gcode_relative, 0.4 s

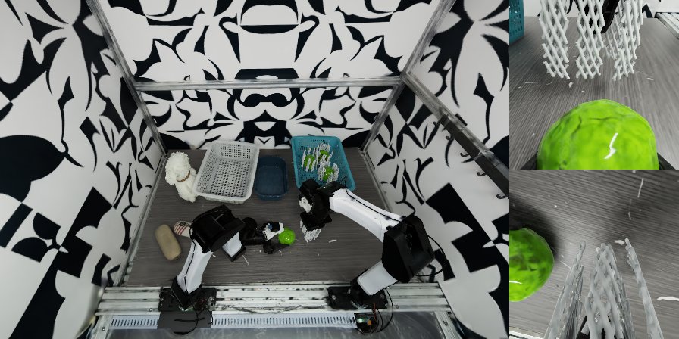R 231 -160 92, -4 6 -100, 29 -95 -7, 9. L 220 -61 25, 12 -96 -25, -99 -13 1, 67. Camera -127 63 907, 63 0 -78, -1 -100 0

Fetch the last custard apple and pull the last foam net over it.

T1 G91 G1 X-0.7 Y23.7 Z14.2 A10.3 B1.8 C0.2 S9.9
T2 G91 G1 X0.0 Y0.0 Z0.0 A0.0 B0.0 C0.0 S58.3
